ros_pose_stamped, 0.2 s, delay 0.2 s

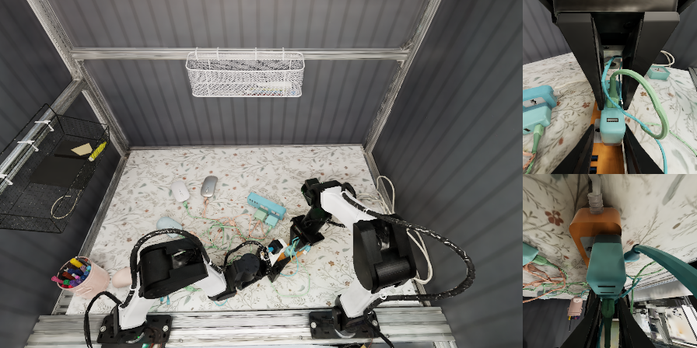R 216 -176 91, -26 41 -87, -84 -54 0, 24. L 204 -148 55, 52 -82 -24, -84 -54 0, 38. Camera -124 -63 885, 63 -1 -78, -2 -100 0
right_pose: {position: {x: 0.2159, y: -0.1764, z: 0.0909}, orientation: {x: -0.848, y: 0.466, z: 0.220, w: 0.122}}
right_gripper: {position: 0.0244}
left_pose: {position: {x: 0.2038, y: -0.1481, z: 0.0551}, orientation: {x: 0.692, y: -0.378, z: 0.539, w: 0.295}}
left_gripper: {position: 0.0384}

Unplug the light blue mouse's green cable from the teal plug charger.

right_pose: {position: {x: 0.2151, y: -0.1760, z: 0.0918}, orientation: {x: -0.848, y: 0.466, z: 0.221, w: 0.123}}
right_gripper: {position: 0.0000}
left_pose: {position: {x: 0.2016, y: -0.1491, z: 0.0550}, orientation: {x: 0.691, y: -0.382, z: 0.536, w: 0.298}}
left_gripper: {position: 0.0000}
